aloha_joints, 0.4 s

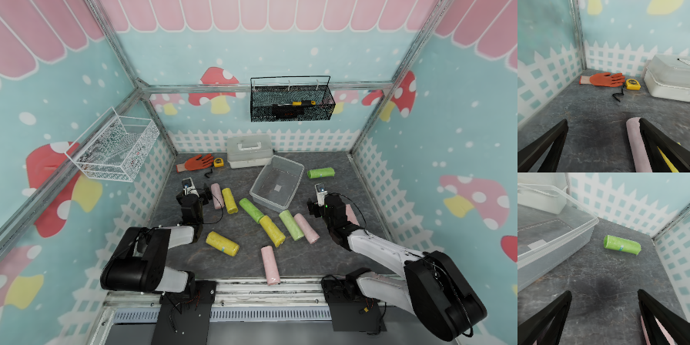R joints 20 72 23 20 19 -9, 346 -242 106, 88 -4 -47, 11 -95 30, 90. L joints -5 87 21 51 -21 -7, 390 336 121, 93 29 -24, 31 -95 4, 94. Camera -54 42 797, 62 -1 -78, -1 -100 0
[-0.088, 1.526, 0.375, 0.897, -0.363, -0.128, 1.00, 0.348, 1.259, 0.398, 0.343, 0.327, -0.151, 0.96]

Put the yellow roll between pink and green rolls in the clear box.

[-0.088, 1.526, 0.375, 0.897, -0.363, -0.128, 1.00, 0.559, 1.186, 0.599, -0.190, 0.395, -0.036, 0.95]
